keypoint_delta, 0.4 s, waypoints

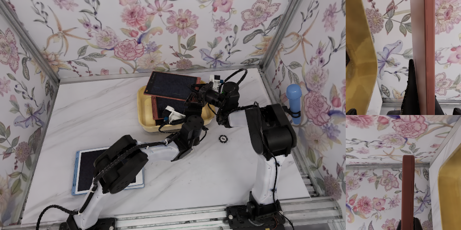R 60 675 588, -81 3 58, 1 100 -4, 5. L 62 688 515, 4 6 100, 6 -100 5, 83. Camera 847, -2 84 55, 100 2 0

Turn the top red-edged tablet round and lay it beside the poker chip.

R500500500500505500500495500 L494486508484485496491494504
